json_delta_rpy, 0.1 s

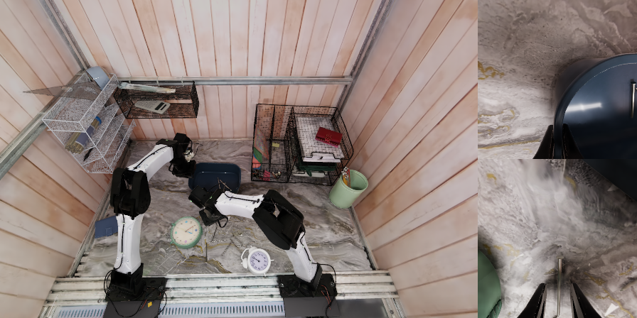R 263 47 20, 24 14 -96, 49 -87 0, 24. L 458 161 55, 11 -19 -98, -7 -98 19, 5. Camera -119 -63 882, 63 -1 -77, -2 -100 -1

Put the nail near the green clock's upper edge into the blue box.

{"right": {"position": {"x": 0.1, "y": 0.3, "z": -3.7}, "rotation": {"roll": 0.1, "pitch": -0.2, "yaw": -0.1}, "grip": 0.28}, "left": {"grip": 0.00}}
